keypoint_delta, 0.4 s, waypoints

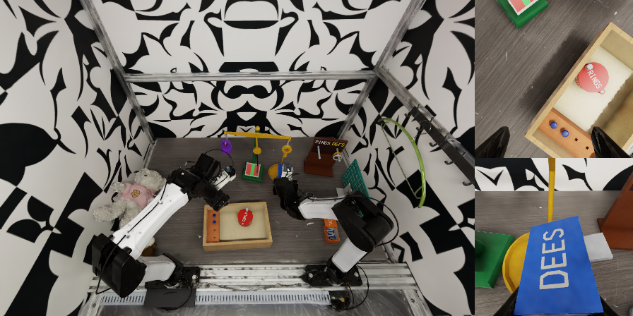R 222 810 515, 14 45 88, 99 -7 -12, 54. L -68 702 373, 34 90 28, 64 0 -76, 78. Camera 903, 0 78 62, 100 0 0

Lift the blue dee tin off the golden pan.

R520510354483503491464512505 L500500500497500503503500496
